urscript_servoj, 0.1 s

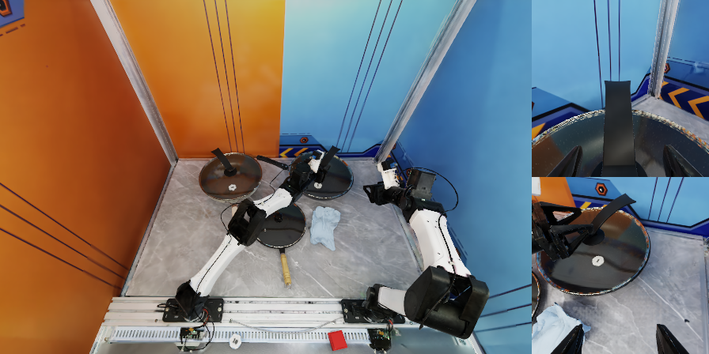R joints -18 73 59 -26 -29 -21, 366 -344 240, 80 24 -56, 28 -96 -1, 56. L joints -42 159 134 23 1 -1, 560 -197 167, 74 -67 -4, -67 -74 1, 65. Camera -145 43 885, 66 2 -75, 1 -100 -1
servoj([-0.3219, 1.2708, 1.0287, -0.4580, -0.5015, -0.3697]) # right
rq_move(97) # right
servoj([-0.7285, 2.7708, 2.3444, 0.4014, 0.0089, -0.0197]) # left
rq_move(71) # left

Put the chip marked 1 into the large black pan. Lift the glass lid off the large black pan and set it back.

servoj([-0.7285, 2.7801, 2.3435, 0.2753, 0.0097, -0.0131]) # left
rq_move(68) # left
